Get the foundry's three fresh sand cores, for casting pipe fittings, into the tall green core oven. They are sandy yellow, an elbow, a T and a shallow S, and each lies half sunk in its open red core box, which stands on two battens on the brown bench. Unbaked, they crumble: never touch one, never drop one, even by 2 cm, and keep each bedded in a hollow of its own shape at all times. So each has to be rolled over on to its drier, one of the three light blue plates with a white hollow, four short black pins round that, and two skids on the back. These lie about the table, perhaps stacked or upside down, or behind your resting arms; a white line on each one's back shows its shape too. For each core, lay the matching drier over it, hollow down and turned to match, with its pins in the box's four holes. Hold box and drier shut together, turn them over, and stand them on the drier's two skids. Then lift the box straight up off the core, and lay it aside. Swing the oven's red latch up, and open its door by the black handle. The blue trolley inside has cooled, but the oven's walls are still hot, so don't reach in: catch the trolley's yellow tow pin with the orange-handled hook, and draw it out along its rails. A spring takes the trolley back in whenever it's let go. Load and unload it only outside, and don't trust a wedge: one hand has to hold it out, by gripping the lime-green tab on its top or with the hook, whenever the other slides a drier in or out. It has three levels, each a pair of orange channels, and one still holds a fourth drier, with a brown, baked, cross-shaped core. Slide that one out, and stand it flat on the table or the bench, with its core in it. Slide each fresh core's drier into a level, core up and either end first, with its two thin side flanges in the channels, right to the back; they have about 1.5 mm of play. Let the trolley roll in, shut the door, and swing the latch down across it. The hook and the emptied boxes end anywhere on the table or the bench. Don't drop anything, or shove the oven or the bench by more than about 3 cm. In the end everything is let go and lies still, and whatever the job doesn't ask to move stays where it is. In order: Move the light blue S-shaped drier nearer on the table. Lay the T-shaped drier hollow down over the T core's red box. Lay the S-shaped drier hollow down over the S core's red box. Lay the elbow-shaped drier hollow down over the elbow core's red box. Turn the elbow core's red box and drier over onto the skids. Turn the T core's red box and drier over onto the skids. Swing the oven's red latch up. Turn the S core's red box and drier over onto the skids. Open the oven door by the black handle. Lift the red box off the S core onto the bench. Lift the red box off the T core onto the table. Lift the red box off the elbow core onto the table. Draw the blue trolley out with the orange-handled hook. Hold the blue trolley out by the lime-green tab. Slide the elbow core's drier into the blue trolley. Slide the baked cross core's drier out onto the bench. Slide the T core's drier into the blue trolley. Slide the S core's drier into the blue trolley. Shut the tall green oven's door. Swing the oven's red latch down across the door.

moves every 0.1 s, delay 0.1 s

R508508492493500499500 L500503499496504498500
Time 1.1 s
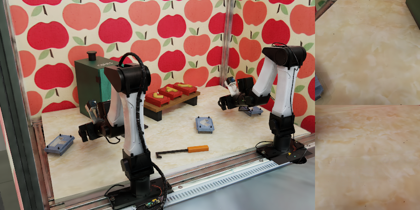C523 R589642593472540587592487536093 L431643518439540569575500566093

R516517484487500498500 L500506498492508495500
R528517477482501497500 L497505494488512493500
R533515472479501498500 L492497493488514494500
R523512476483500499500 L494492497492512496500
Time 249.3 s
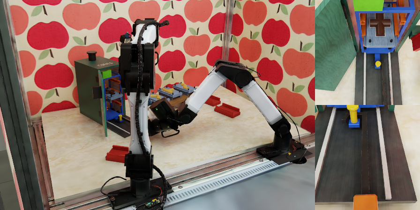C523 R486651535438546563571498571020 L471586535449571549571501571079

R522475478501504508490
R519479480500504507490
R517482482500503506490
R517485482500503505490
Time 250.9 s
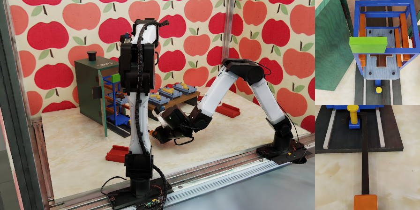C523 R497651523439545565572498569020 L471586535449571549571501571079

R508492492
R506493493
R502493496
R501494497
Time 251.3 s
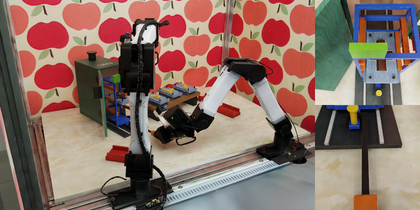C523 R499651522438545564572499570020 L471586535449571549571501571079

R501494497
R501494497 L495502509501501499500
R501494497 L490503518502501499500
R501494497 L482507527503501499500
R501494497 L477512533502502499500
R501494497 L483510529502502499500
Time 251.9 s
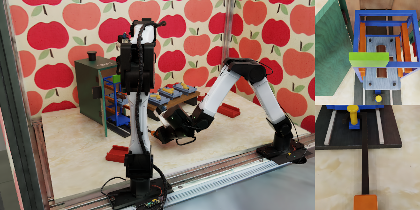C523 R499651522438545564572499570020 L469587537449570550570500571079

R501494497 L486510526502503499500
R501494497 L489508523503503500500
R501494497 L488509521503502500500
R501494497 L488511519
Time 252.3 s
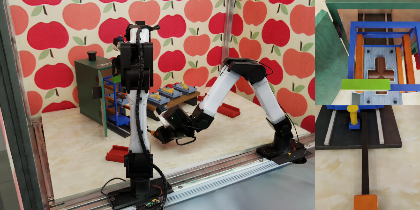C523 R499651522438545564572499570020 L464591543450570550571499571079

R501494497 L491515515
R501494497 L492517512498501499500
R501494497 L493518509
R501494497 L493517509
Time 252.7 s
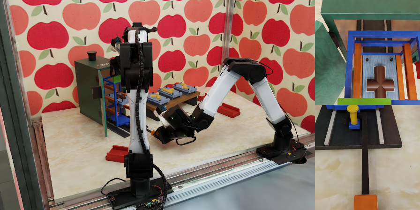C523 R499651522438545564572499570020 L461593547450569552571499571079

R501494497 L493516508498501500500
R501494497 L493516508
R501495497 L494514507
R501495497 L495513506
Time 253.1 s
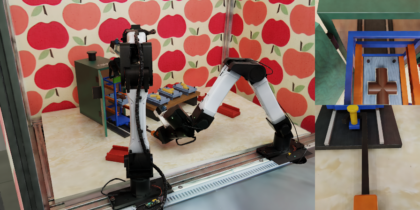C523 R499651522438545564572499570020 L459595547450570551571499571079

R501494497 L496510506
R501494497 L497510506
R501494497 L497510505
R501494497 L497510505
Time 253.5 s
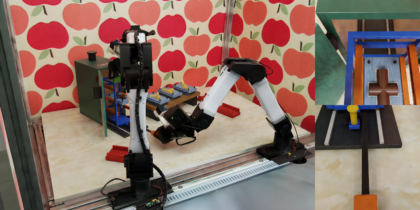C523 R499651522438545564572499570020 L459595548450570551571500570079

R501495497 L498509504
R501494497 L499506503
R501494497 L500502502
R501494497
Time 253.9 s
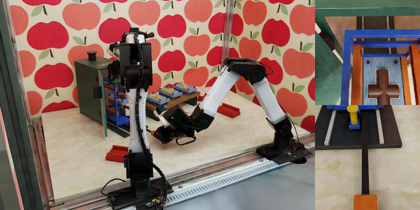C523 R499651522438545564572499570020 L458598549450571550571500570079

R501494497
R501494497
R501495497
R501494497 L500499499499500500460
R501494497 L500499499499500500460
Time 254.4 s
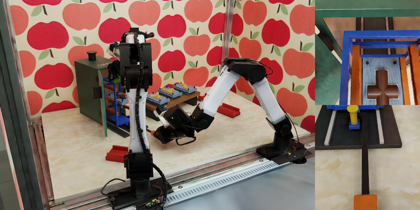C523 R499651522438545564572499570020 L459598549450571551571500570079

R501494497 L500499499499500500470
R501494497 L501499500499500499484
R501494497 L501499500500500499485
R501495497 L501499500500500499485
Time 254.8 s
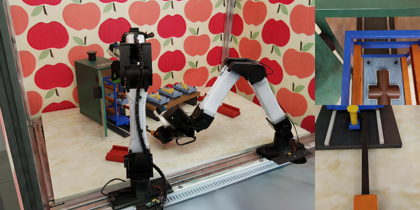C523 R499651522438545564572499570020 L458598549450571550571500570046

R501495497
R501495497
R501495497
R501495497
R501495497
R501495497500500500490
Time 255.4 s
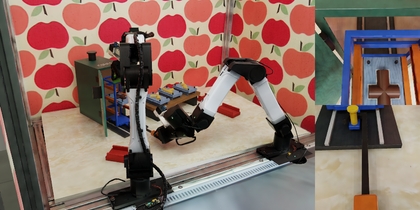C523 R499651522438545564572499570020 L458598549450571550571500570046

R497497501 L503499499
R494499504499499500490 L505499498
R491500507 L506499498
R490501507499499499490 L506499497
R489499510 L505499497
R490498512500500500490 L504499497
R491499514 L504499497
R491498515501501500490 L504499497
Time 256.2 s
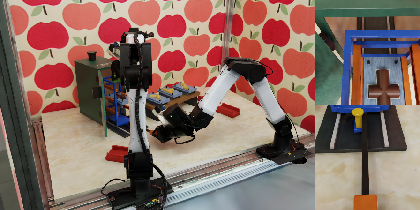C523 R497650522437546563571501571020 L458598549450571550571500570046

R491498515 L504499497
R492500513 L504499497
R494502511 L504499497
R494502509 L504499497
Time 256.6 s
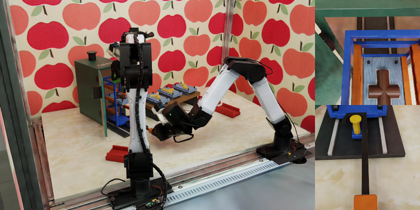C523 R496648523437545563571501570020 L458598549450571550571500570046

R494502509 L504500497
R494502509 L504499497
R494502509 L503500497
R496504508 L503500497
R499507505 L503500497
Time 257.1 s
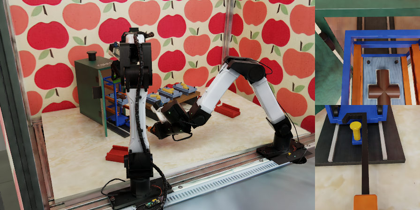C523 R495647525437544564572502570020 L458598549450571550571500570046

R500509501 L503500497
R500507499 L503500497
R500503500 L503500497
L503500497
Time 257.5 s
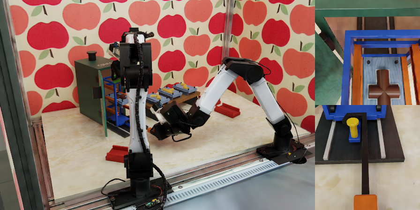C523 R495649526438545564571500570020 L458598549450571550571500570046

L503500497
L503500497
R505494506500500502490 L503500497
R511489513499500504490 L503500497
R518489519500500504490 L503500497
R522487523500501504490 L503500497
R524481517501501506490 L503500497
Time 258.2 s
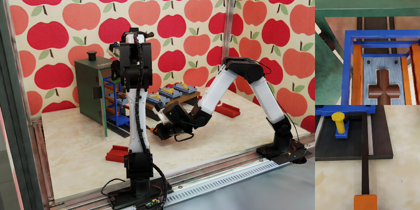C523 R498651529438546564572499570020 L458598549450571550571500570046

R526479512501501506490 L503500497
R532478497501500506490 L503500497
R535477486501501507490 L503500497
R532478483501501507490 L503500497
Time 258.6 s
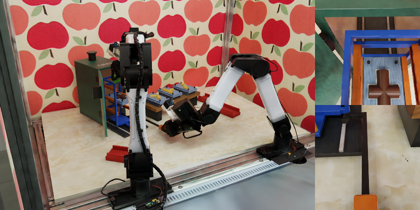C523 R509649533439546565573499569020 L458598549450571550571500570046

R534485486501501506490 L503500497
R537493493500502504490 L503500497
R531495499499503503490 L503500497
R527498500499503503490 L503500497
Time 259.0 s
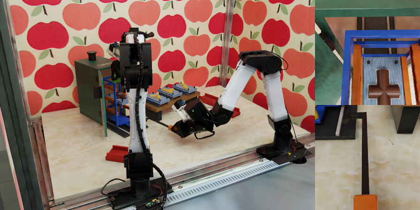C523 R519648529438546564571499570020 L458598549450571550571500570046

R523498499499502504490 L503500497
R523501499499502503490 L503500497
R519503499499502504490 L503500497
R513501499499502505490 L503500497
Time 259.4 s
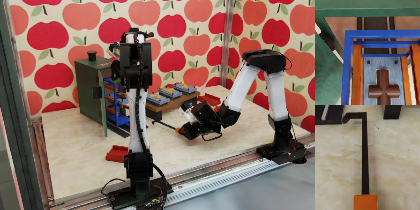C523 R526651528439547564571498570020 L458598549450571550571500570046

R511501499499502506490 L503500497
R509500499500502505490 L503500497
R507502499500502503490 L503500497
R507505499 L503500497
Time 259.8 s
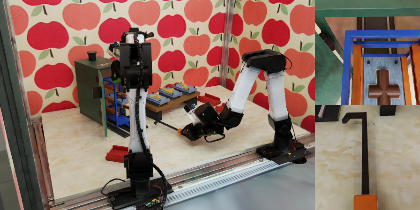C523 R528652528438546564572500570020 L458598549450571550571500570046

R508509500 L503500497
R509512501500502499490 L503500497
R510512501 L503500497
R509508501 L503500497
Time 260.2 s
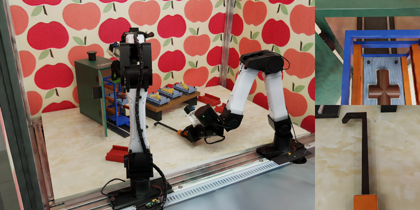C523 R528653528438546563571500570020 L458598549450571550571500570046

R508505500 L503500497
R508503500 L503500497
R508502501 L503500497
R508503501 L503500497
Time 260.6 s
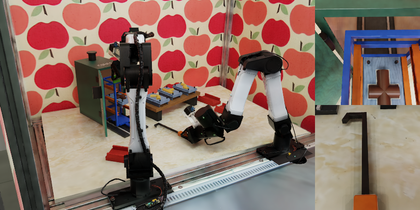C523 R528655528438547563571499570020 L458598549450571550571500570046

R508503501 L503500497
R506502500 L503500497
R503500500 L503500497
R502500500 L503500497
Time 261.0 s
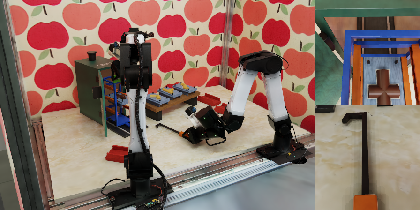C523 R529655528439547564572500569020 L458598549450571550571500570046

R502500501 L503500497
L503500497
L503500497
L503500497
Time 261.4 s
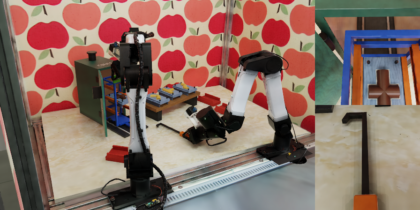C523 R530655528439546564573500569020 L458598549450571550571500570046

L503500497
R500500500500500499514 L503500497
R500501499 L503500497
R497496499500499500520 L503500497
R494492499500499501510 L503500497
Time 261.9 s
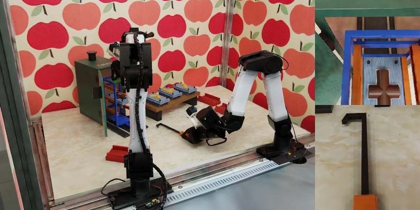C523 R530655528439546565573500569032 L458598549450571550571500570046

R496491499500499500507 L503500497
R498490499500499498500 L503500497
R500480500500499496500 L503500497
R501471501501499495500 L503500497
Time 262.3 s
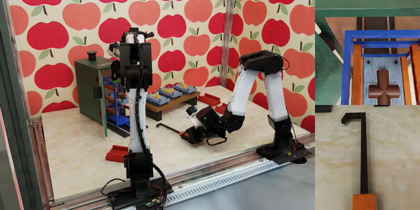C523 R531654528440547565573499569043 L458598549450571550571500570046

R499456502501499497500 L503500497
R499448502 L503500497
R498452505504499497500 L503500497
R497459508507498496500 L503500497
